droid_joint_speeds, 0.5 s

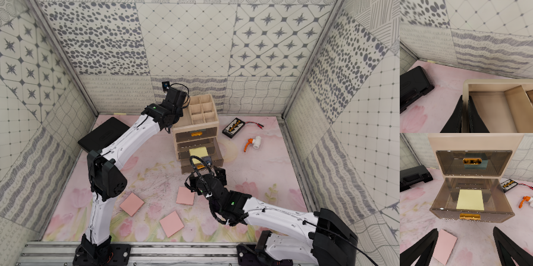R joints 58 67 36 -1 37 22, 263 -76 166, 86 25 -45, 27 -96 -1, 92. L joints -34 125 129 -44 -40 -27, 530 79 273, 83 19 -52, 22 -97 -1, 9. Camera -114 -55 872, 64 0 -77, 0 -100 1

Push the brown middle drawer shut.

[-0.28, 0.49, 0.10, 0.44, -0.26, -0.23, 0.01, 0.00, 0.00, 0.00, 0.00, 0.00, 0.00, 0.96]
